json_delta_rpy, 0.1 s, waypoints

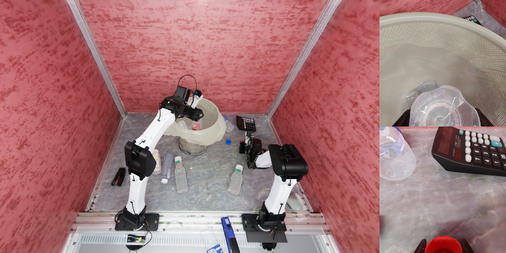R 455 -307 29, 86 -1 -50, 0 -100 2, 29. L 482 13 275, 48 -57 -67, -67 -73 14, 59. Camera -117 63 882, 64 -1 -77, 0 -100 1

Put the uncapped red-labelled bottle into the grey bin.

{"right": {"position": {"x": 7.1, "y": 1.8, "z": -7.6}, "rotation": {"roll": 0.8, "pitch": -0.9, "yaw": 0.2}, "grip": 0.00}, "left": {"position": {"x": -11.3, "y": -10.5, "z": -31.8}, "rotation": {"roll": 1.4, "pitch": 4.8, "yaw": 0.1}, "grip": 0.20}}
